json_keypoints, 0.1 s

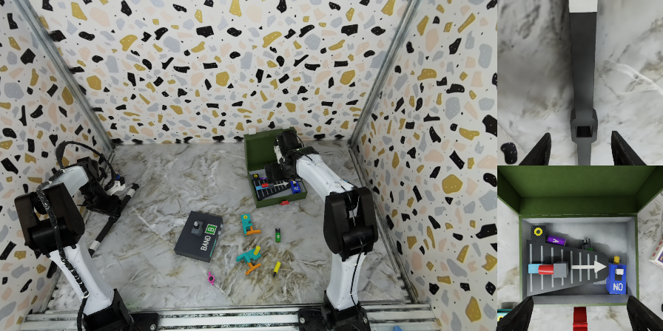R 458 -193 134, 44 8 -90, 19 -98 0, 92. L 367 450 41, -1 0 -100, -30 -95 0, 54. Camera -119 -55 884, 64 -2 -77, -3 -100 0
{"right": {"points": [405.1, -202.7, 241.4, 446.8, -137.9, 133.7, 468.3, -247.8, 134.2]}, "left": {"points": [368.6, 450.0, 160.9, 356.0, 414.6, 41.0, 378.3, 485.4, 40.7]}}

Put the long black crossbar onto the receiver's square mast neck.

{"right": {"points": [405.1, -202.7, 241.4, 446.6, -137.6, 133.7, 468.4, -248.2, 134.1]}, "left": {"points": [364.8, 448.4, 145.8, 352.1, 414.1, 25.8, 374.4, 484.0, 25.9]}}
